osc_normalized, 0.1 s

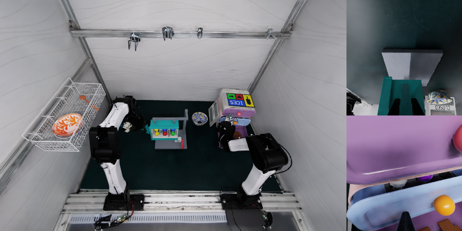R 444 -317 112, 86 -43 -29, -43 -90 7, 0. L 365 227 144, -1 -42 -91, 100 0 -2, 10. Camera -125 64 865, 64 -2 -76, -1 -100 1

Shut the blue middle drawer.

[-0.003, -0.002, 0.013, 0.001, -0.009, 0.001, 1.00, 0.000, 0.000, 0.000, 0.000, 0.000, 0.000, 1.00]
